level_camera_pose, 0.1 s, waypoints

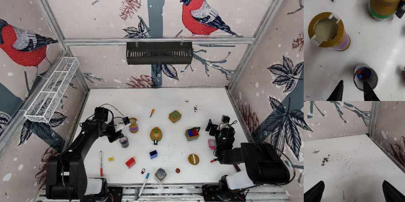R 397 785 478, 24 25 94, 97 1 -25, 91. L -184 781 405, 41 86 29, 48 6 -87, 31. Camera 883, -1 77 64, 100 1 0
R599696369524525594597501475091 L454695351541586529548506413031

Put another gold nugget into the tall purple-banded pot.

L444699333524596511525504403045
